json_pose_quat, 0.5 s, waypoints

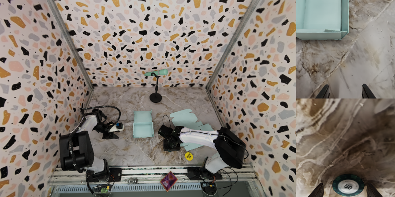R 145 -107 15, 0 2 -100, 3 -100 -2, 56. L 220 248 85, 1 -60 -80, -100 -3 2, 41. Camera -129 63 868, 65 -3 -76, -2 -100 2
{"right": {"position": [0.145, -0.107, 0.015], "rotation": [0.010, -1.000, -0.014, -0.001], "gripper": 0.056}, "left": {"position": [0.220, 0.248, 0.085], "rotation": [0.227, 0.682, -0.658, 0.224], "gripper": 0.041}}

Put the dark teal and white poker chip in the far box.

{"right": {"position": [0.146, -0.108, 0.011], "rotation": [-0.008, -1.000, -0.012, -0.004], "gripper": 0.050}, "left": {"rotation": [0.228, 0.682, -0.658, 0.225], "gripper": 0.040}}
